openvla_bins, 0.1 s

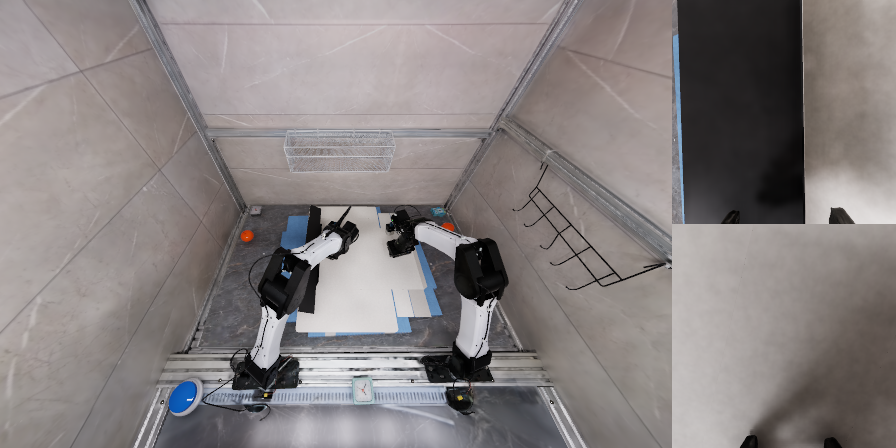R 265 134 889, -5 51 86, 96 -22 19, 35. L -72 111 848, -50 18 85, 83 36 42, 42. Camera 799, 0 -64 -77

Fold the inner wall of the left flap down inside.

128 128 128 128 128 128 95 128 128 128 128 128 128 118
